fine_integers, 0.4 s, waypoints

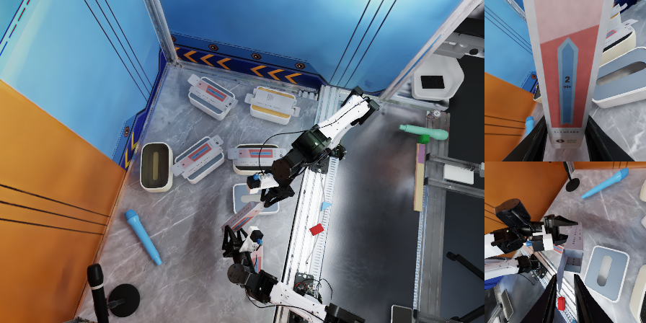R 211 10 296, 34 66 -67, 54 -72 -44, 25. L 300 109 177, 46 -84 -28, -74 -19 -65, 48. Camera 250 190 1299, 6 -28 -96, -98 -20 0
21109,977,29600,-23500,-5644,-6968,2497,29987,10928,17663,14712,-18594,17490,4795

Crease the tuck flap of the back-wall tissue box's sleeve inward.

21028,969,30919,-23085,-5688,-7261,2396,29994,10927,17630,14731,-18574,17470,3654
